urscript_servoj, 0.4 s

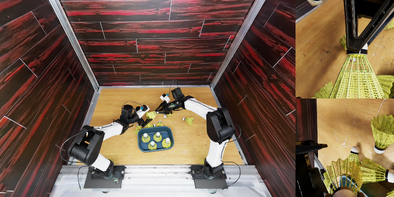R joints 22 110 80 -28 -52 32, 359 -13 155, -1 85 -53, 11 -53 -84, 24. L joints -24 89 38 24 31 21, 337 59 142, 48 -78 -40, -87 -49 -9, 84. Camera -118 45 884, 63 2 -77, 0 -100 -2
servoj([0.3821, 1.9201, 1.3905, -0.4914, -0.9050, 0.5514]) # right
rq_move(185) # right
servoj([-0.4223, 1.5469, 0.6562, 0.4130, 0.5354, 0.3695]) # left
rq_move(12) # left

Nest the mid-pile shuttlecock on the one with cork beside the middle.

servoj([0.4826, 1.5045, 1.2649, -0.9453, -0.4161, 0.4700]) # right
rq_move(201) # right
servoj([-0.4623, 1.5208, 1.0057, -0.4347, 0.2840, 0.0547]) # left
rq_move(39) # left
